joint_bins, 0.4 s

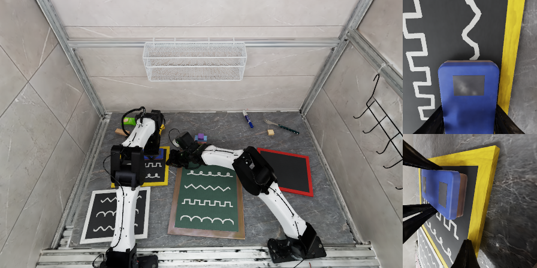R joints 42 143 106 -10 -23 52, 418 164 20, 20 71 -67, 8 -69 -71, 0. L joints -12 143 125 -74 -10 -98, 478 239 29, 1 18 -98, 100 -6 -1, 53. Camera -111 69 898, 62 -7 -78, -11 -99 1

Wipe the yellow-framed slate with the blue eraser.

128 129 129 128 128 128 0 147 123 118 136 128 149 106
